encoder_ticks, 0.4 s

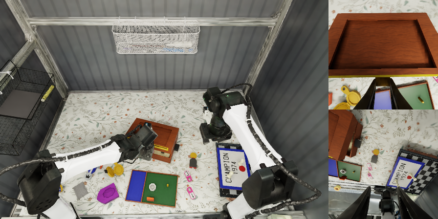R joints 13 89 91 -89 1 6, 263 -243 212, 4 0 -100, 13 -99 0, 57. L joints -50 95 66 -34 -16 -28, 287 32 102, 48 -15 -86, -31 -95 0, 30. Camera -122 -49 882, 63 -1 -77, -2 -100 0
2192,3065,3085,1033,2055,2113,57,1480,3133,2795,1664,1870,1724,30

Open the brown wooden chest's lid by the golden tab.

2192,3065,3085,1033,2055,2113,56,1520,3161,3009,1581,1855,1779,26
